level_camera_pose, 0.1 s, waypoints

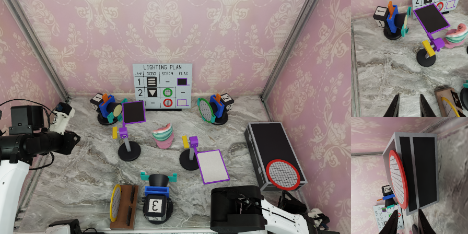R 407 775 263, 19 42 89, -11 91 -41, 27. L -337 596 393, 17 76 63, 97 0 -25, 27. Camera 879, 1 77 63, 100 -1 0
R602694316519542589489591459027 L416649348517576563597500475027

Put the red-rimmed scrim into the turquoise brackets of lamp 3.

R602693316519542589491591459026 L416649348517576562597499474026
